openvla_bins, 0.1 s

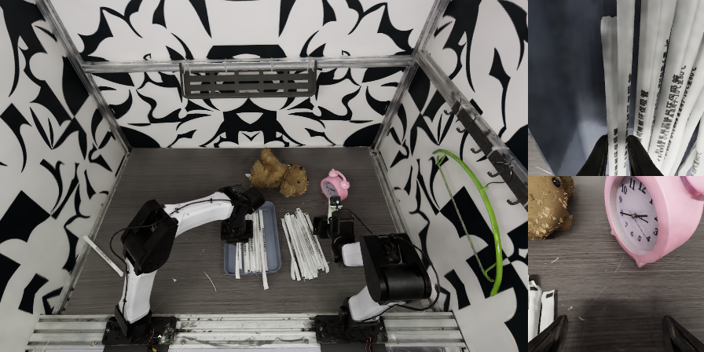R 240 157 982, 3 -26 97, 100 -2 -4, 84. L -88 229 928, -1 66 76, 100 -4 5, 15. Camera 894, -1 -63 -78

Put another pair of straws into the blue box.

128 128 128 128 128 128 255 127 128 128 128 128 128 40
